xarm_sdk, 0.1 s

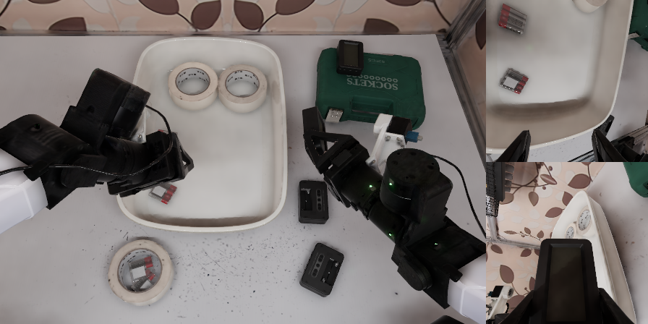R 310 -149 189, 83 46 -33, -9 -46 -88, 55. L 286 88 169, 32 -41 -85, 6 -89 45, 63. Camera 0 2 729, 47 -5 -88, -4 -100 4
right.set_servo_cartesian([310.1, -149.1, 189.1, -110.2, -19.7, -53.9])
right.set_gripper_position(503)
left.set_servo_cartesian([285.5, 87.9, 169.5, 152.1, -15.3, 12.0])
left.set_gripper_position(582)

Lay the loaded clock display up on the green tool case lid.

right.set_servo_cartesian([371.3, -202.6, 186.0, -119.3, -40.6, -53.3])
right.set_gripper_position(280)
left.set_servo_cartesian([291.7, 112.9, 130.4, 171.8, -6.2, -9.4])
left.set_gripper_position(532)
